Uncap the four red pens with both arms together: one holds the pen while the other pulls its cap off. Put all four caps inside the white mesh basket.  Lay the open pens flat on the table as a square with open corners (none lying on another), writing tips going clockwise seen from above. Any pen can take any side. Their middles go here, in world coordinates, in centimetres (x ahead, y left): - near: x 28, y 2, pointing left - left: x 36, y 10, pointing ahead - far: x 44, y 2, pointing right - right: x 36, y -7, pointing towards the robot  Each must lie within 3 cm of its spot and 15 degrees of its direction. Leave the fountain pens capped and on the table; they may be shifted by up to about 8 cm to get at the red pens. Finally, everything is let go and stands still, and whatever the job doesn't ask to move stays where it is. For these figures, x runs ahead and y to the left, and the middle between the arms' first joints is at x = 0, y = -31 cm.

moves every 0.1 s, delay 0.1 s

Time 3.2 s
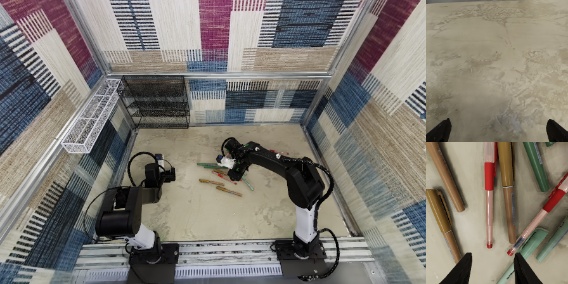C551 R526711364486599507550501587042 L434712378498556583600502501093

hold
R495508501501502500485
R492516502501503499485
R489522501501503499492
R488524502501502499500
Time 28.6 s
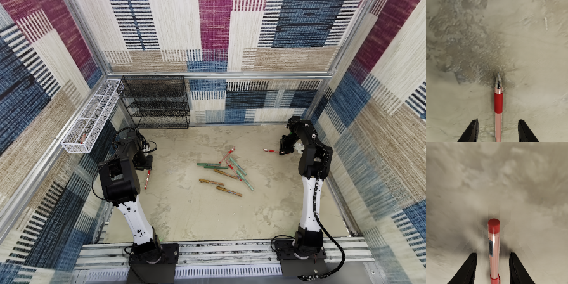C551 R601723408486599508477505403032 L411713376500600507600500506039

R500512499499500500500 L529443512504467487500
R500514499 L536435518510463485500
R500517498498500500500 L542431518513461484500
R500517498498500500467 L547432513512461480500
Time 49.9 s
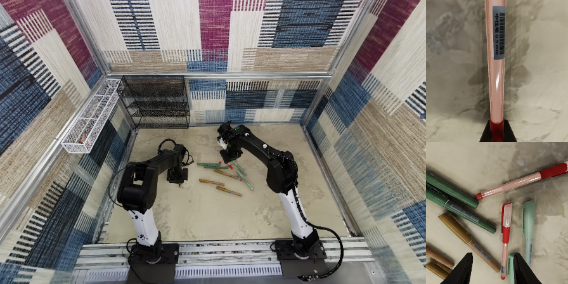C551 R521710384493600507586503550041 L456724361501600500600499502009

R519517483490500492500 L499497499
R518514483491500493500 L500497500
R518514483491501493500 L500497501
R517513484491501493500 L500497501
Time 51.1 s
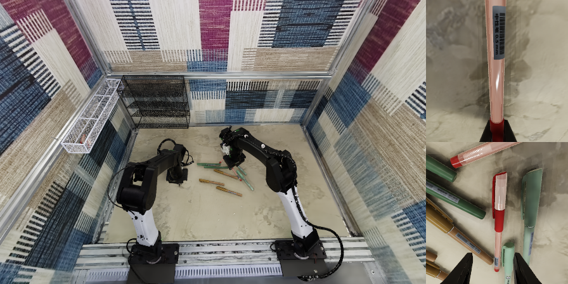C551 R527714380501600498586501550041 L456723360500600500600500501009

R498498501
R498498501
R498498501
R498498501
R498499501
R498499501
R500505503500500500490 L501498501501500500514
R501512505500501500490 L501495502502500500507
R502517506500502500494 L501491504503500500529
R502521507 L500488505504500499521
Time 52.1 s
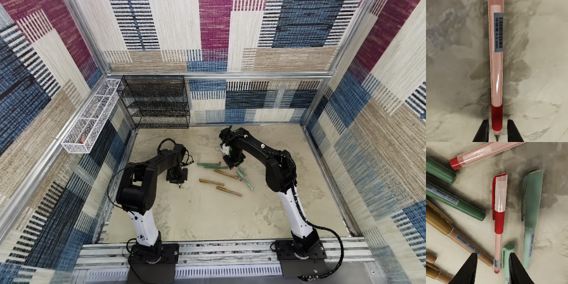C551 R526716380501600498587501550031 L456722360500600501600500501026

R503521505 L501483506506500499513
R504523501 L501478507508500498500
R506523497498501498500 L510471493498500492500
R507521494497501498500 L518467477487500487500
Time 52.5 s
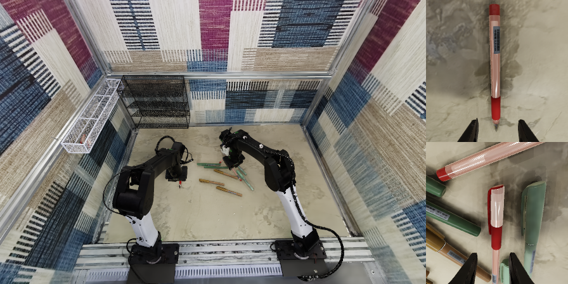C551 R527721381501600498587501550031 L456716362502600507600498501039

R506519495497501498500 L525456484488497475500
R506517496497501498500 L527446495494494466500
R505516497497501498500 L524438502501491459500
R505516496497501498500 L523432505505490456500
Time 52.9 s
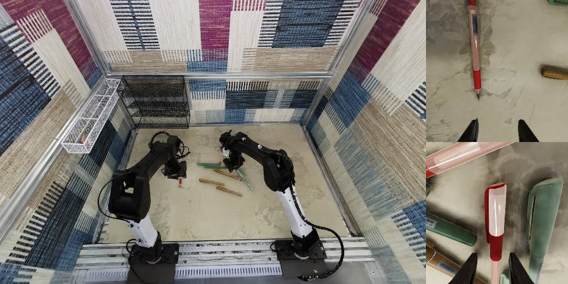C551 R527724380502600496587501550031 L461701360526597502596474508039

R505514497498501498468 L523427504508492454500
R506514497498501498468 L522423504511494454500
R506514496497501498487 L517419503514495455500
R506514496497501498491 L513415502516496457500
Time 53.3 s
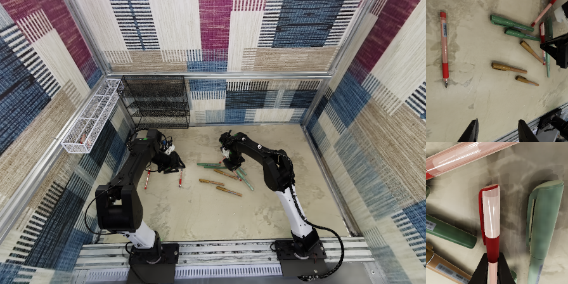C551 R527724380501600496587501550009 L463681361560579516578439514039

R509494491496501497491 L507421501517497463500
R512474486495501497491 L503428501517498469500
R501459487494502503491 L501445500513499478500
R487446490495503511491 L500459501510500484500
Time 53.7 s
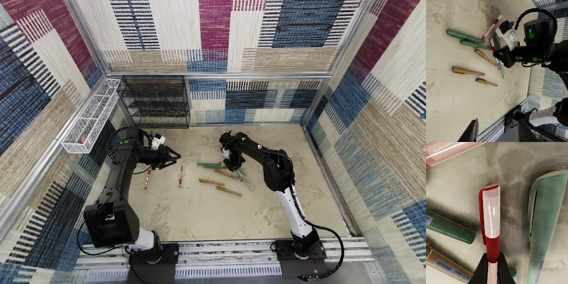C551 R529722378504600492587500550009 L461662361576557531558419508039

R459440496497503525491 L502472502507501489500
R440441494497502535491 L503481503505502491500
R431443487494500540491 L504484503504502493500
R427443482493498542491 L504485503504502493500
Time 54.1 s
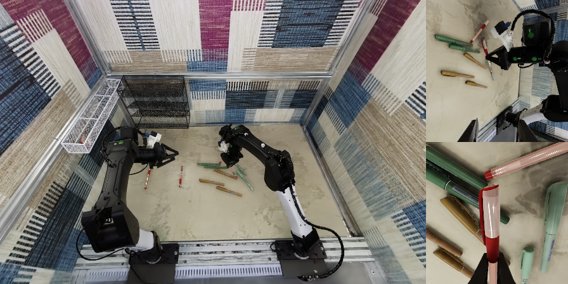C551 R517710378480597489586523546009 L461659360578553532554416506039

R426438478492496544491 L503486504504502494500
R425433475492494545491 L503486504504502494500
R429426472491492546491 L503489503504501495500
R434420471491491547491 L502494502502501496500
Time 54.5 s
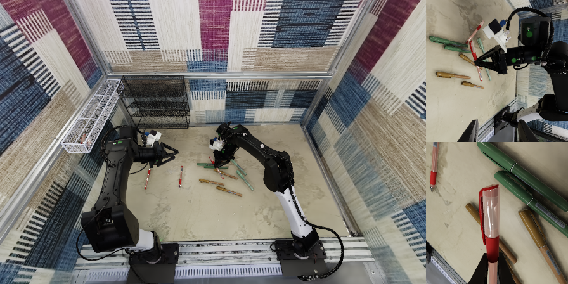C551 R498703373448582477571556543009 L461656361580549533551414504039

R442415470490489547491 L501498502
R448412467489487546491 L500500502
R459412464490485543491 L500501502
R466411463491485541491 L499502502
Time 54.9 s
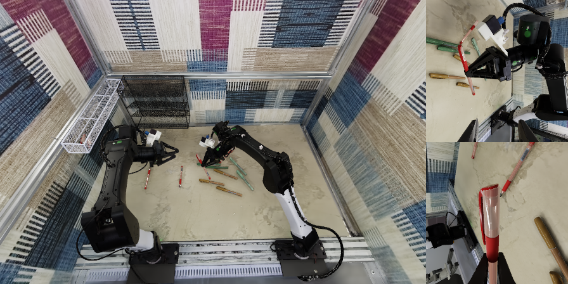C551 R484689366425555464542582538009 L462654361582547533549413502039

R476417466494486536491 L499502502
R484423469496487531491 L499503501
R490436475498490524491 L500503501
R494448480500492518491 L500503501
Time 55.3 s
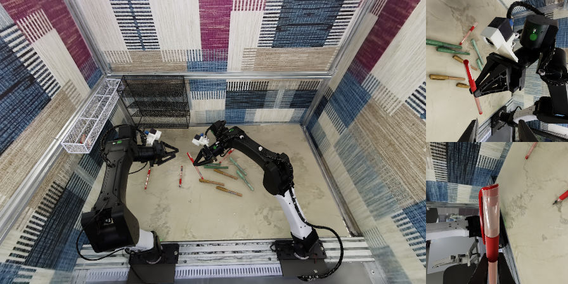C551 R477676360418533453518593534009 L462654361582547533549413502039

R497458484501494514491 L500503501
R499462486502495511491 L500503500
R500464487503496510491 L500502500
R500466488503496509491
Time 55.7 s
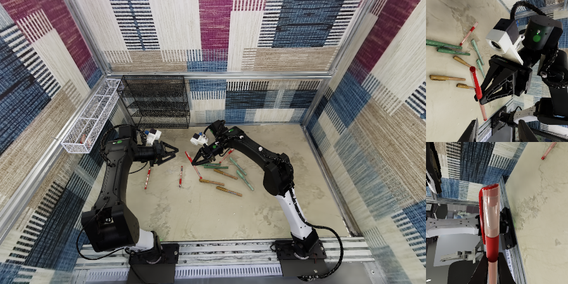C551 R476674359417529452514594532009 L461655361582547533549413502039

R500466488503496509491
R500466488503496509491
R500469489503497508491
R500476492503497507491
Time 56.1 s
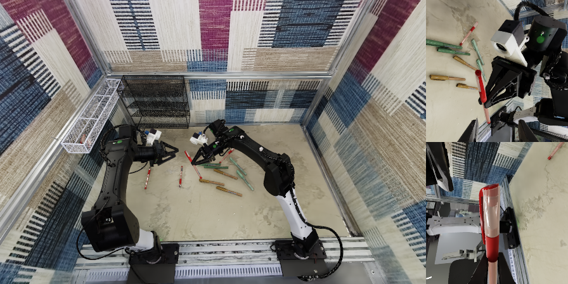C551 R476669357417525450509594533009 L461655361582547533549413502039

R500488497502499504491
R499502501
R499508503
R499509502
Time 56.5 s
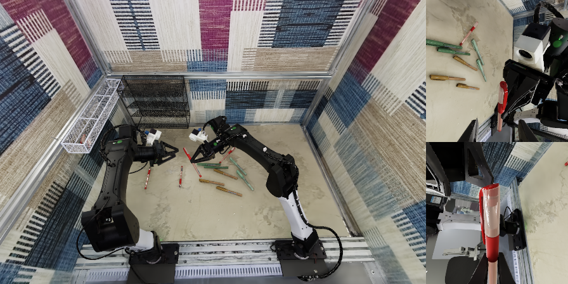C551 R476664356417522449503593536009 L461655361582547533549413502039

R500508502
R500507502
R500505502
R500504502
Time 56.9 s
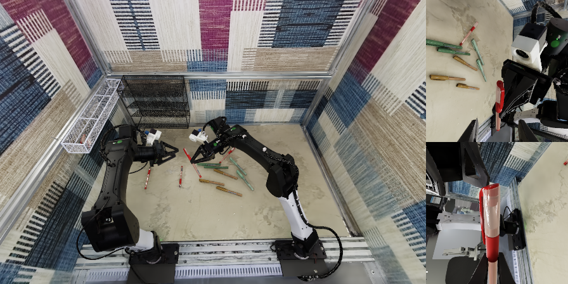C551 R476664356417522449504593535009 L461655361582547533549413502039

R500504502
R500504502
R500504502
R500504502 L506505513500498501494
R500504502 L512510526501495501494
R500504502 L521517527500497501500
R500504502 L526522524499500500500
R500504501 L522519517499501500500
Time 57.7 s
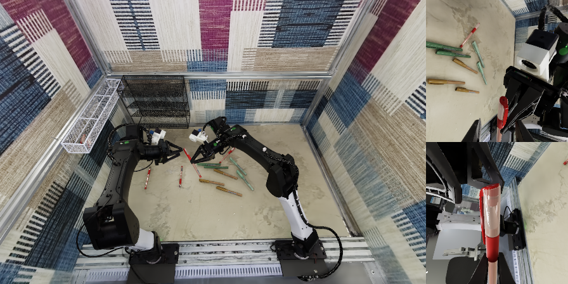C551 R476664356417523450504593535009 L468660366582548532549413506034

R500503501 L517514511500501500500
R500503501 L509507506
R500502500 L504502505
R499502500 L501500504503500501466
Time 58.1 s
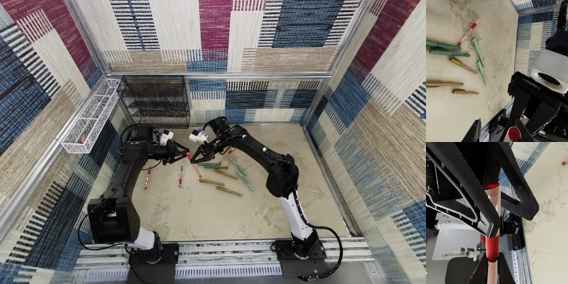C551 R476665356417523450505593536009 L472664368582549530549413507034

R499502500 L501499503503500501466
R500498500 L499502502501499502486
R500494499 L499501502501499501491
R500495499 L498501502501499501491
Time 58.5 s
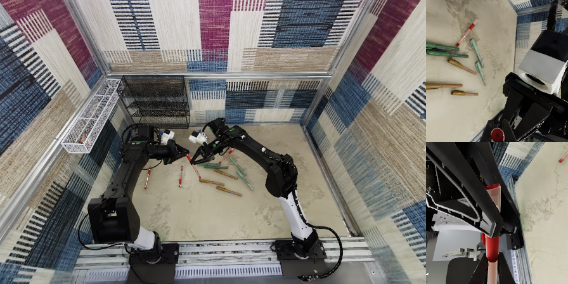C551 R476667356417525450507594535009 L472663368583548530549413506009

R500495499 L498501502501499501491
R500495498
R500495499
R501497490495497500491 L491491512508496503491
R502499482491496498491 L482482522515493506491
R503500473485494495491 L473476534522490509491
R504502465480493492491 L464470545528487512491
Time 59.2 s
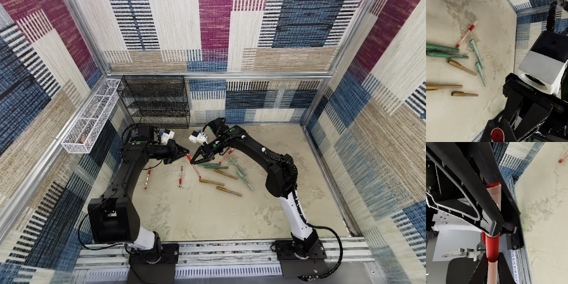C551 R476667356417524450507594535009 L472663369582548531549413505009

R505502460477492491491 L459465550531485513491
R503502459477492491491 L460462550531485513491
R501504471484494493491 L480467530522493508491
R503506485489497494491 L492473516515498505491
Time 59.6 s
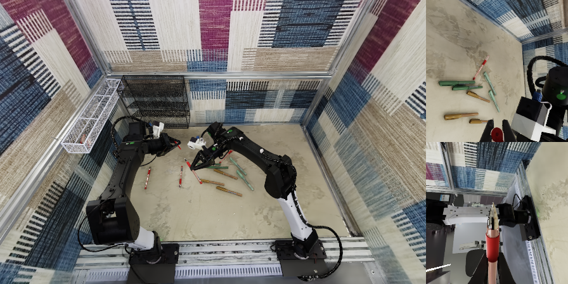C551 R476666346422519440509598518009 L461659382569548553560420495009

R503506493493499495491 L497477508510500502491
R502507497495500496491 L499479505508501501491
R501507498497500496491 L500479504508502501491
R501507498497500496491 L500479504508502500491
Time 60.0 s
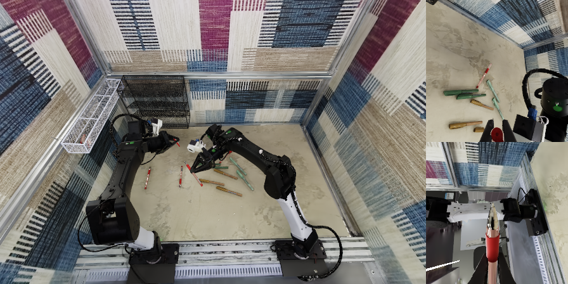C551 R477665344423517439510598515009 L460658383568548556561421493009

R501507498497500496491 L500482503507502500491
R500506499498500497491 L500489500504502500491
R500504500 L501494498
L502496498
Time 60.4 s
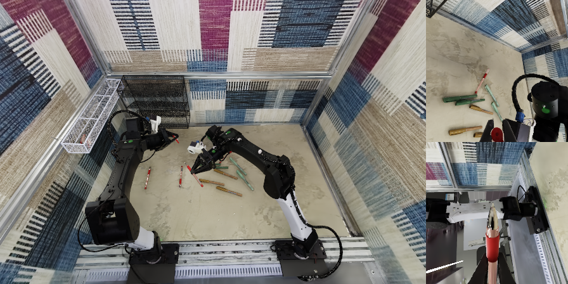C551 R477667344424518438513598512009 L460654384567546558562422489009

L502498497
L502499497
L501499498
hold
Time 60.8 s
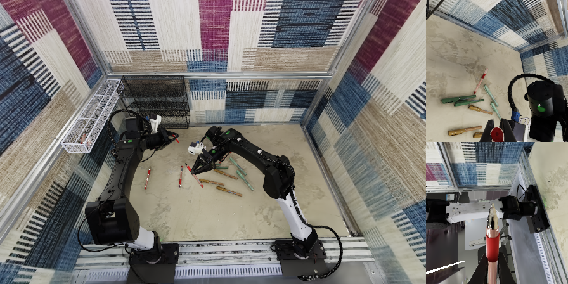C551 R477667344424518438514598511009 L460654384569545557561422487009

hold
hold
L500502499
hold
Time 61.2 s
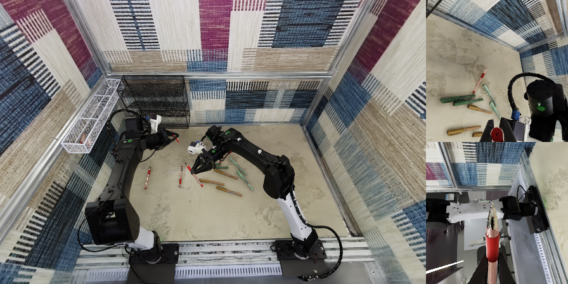C551 R477667344424518438513598512009 L460653384569545557561422487009

hold
hold
R490514512511504498491 L483500503502495509491
R481528525520508496491 L466499506504490517491
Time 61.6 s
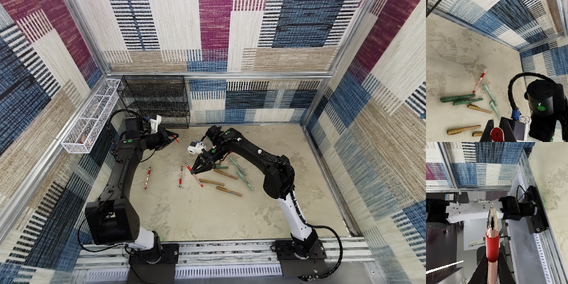C551 R477668345423520439514598514009 L460653384569545557562422488009

R472538533525511495491 L443484510509484525491
R468543535526514494491 L429472511512480530491
R465543538524517494491 L421462505512478532491
R464542541523519495491 L420459498510478533491
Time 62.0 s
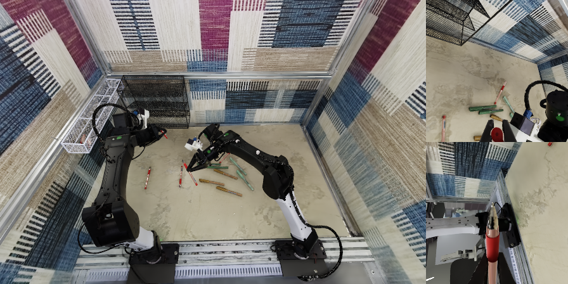C551 R469678353420537454522591536009 L441644387546550573580440491009

R465533545523522498491 L421461489507478534491
R466526548522523501491 L422464483504477534491
R467516549521525504491 L423466475501477533491
R467508549520526507491 L424466470499476532491
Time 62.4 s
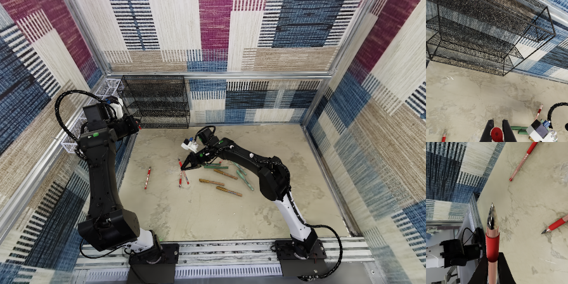C551 R461689364415548478533581548009 L417629384512551585595468505009

R471500547518527510491 L426466463496476531491
R473493546517528513491 L429467459494476530491
R476485544516528515491 L432473459492478525491
R479479542515528518491 L434480462491479520491
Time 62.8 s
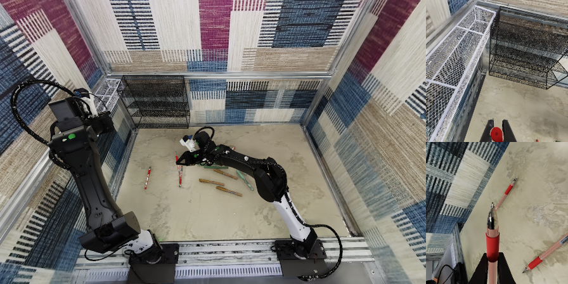C551 R454692375411545505541575552009 L396613372478547585596497527009

R483472539514527520491 L433513479484482509491
R487468536513527522491 L431542494478485499491
R492464533511526524491 L447562506476490492491
R496461530510526526491 L464566508477493490491
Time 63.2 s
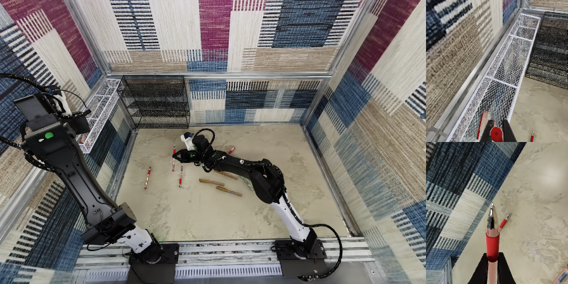C551 R449689383410532530543575550009 L377615367462555574591507541009

R501458526509525528491 L483551505483496492491
R505455523508525530491 L490531504489497496491
R510453518507523531491 L491518504493498499491
R515452515507523532491 L491514505495498500491
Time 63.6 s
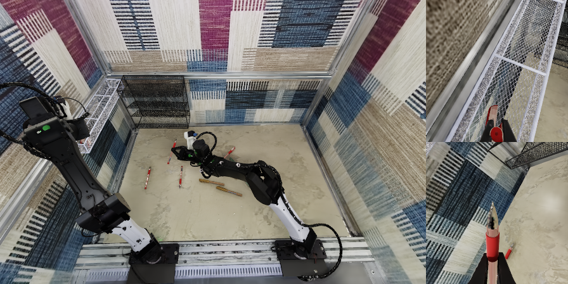C551 R449683389414513550539580546009 L374626368466566566591506541009

R520452512506521533491 L491512504496498500514
R523453509505521534491 L492511504497497500512
R523461505504517532491 L492511504497497500509
R523468501503515528491 L492511504497497500500
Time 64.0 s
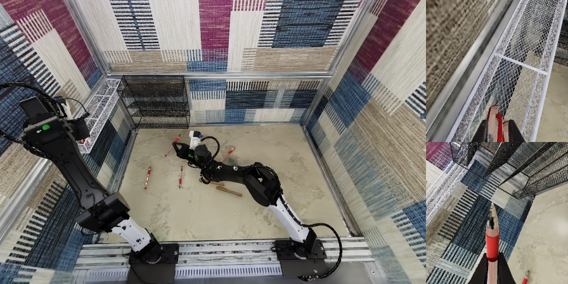C551 R452675392424492565528586543009 L374626368465567566591506541020

R518477498502510522491 L495499505501499503500
R514484496502507516491 L498485505506502505500
R511486497502505512491 L518480506504509508500
R509488497502503510491 L537479506501516511500
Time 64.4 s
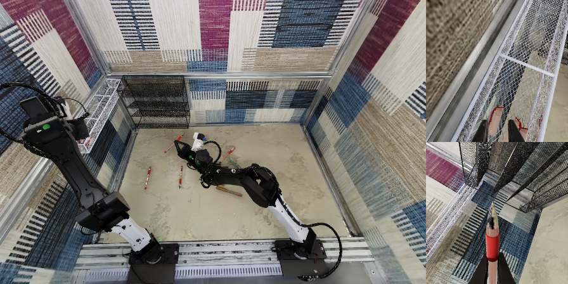C551 R455673391430484570521588542009 L373626368464566565591508542020

R508489498502503509491 L560491511496525511518
R507490498501502508491 L573503513492530510518
R507491498501502507491 L576518512488533509510
R507490497501502507491 L573530512485533508500
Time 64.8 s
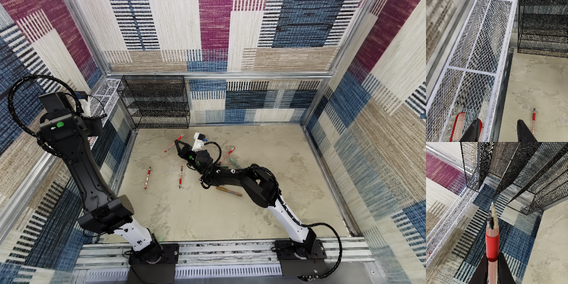C551 R455673391431482570520589542009 L393626374478567570597519513037

R506490497502501506491 L570537509484534508500
R504488498502501506491 L569538507485535509500
R503488498502500505491 L566538503486536509500
R502491499502500503491 L564537502488536510500
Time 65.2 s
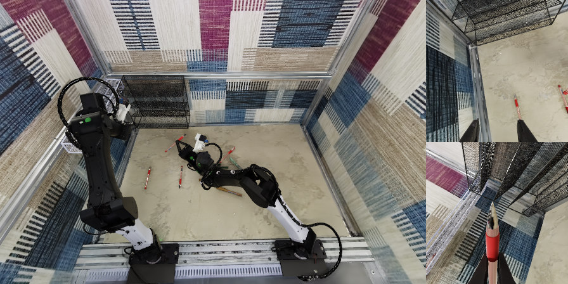C551 R456672391433479571516589542009 L416640379498579562593524473037

R501495499 L562539500489536509500
R500498500 L560543500489535508500
L551542499490530505500
L543541501491526503500
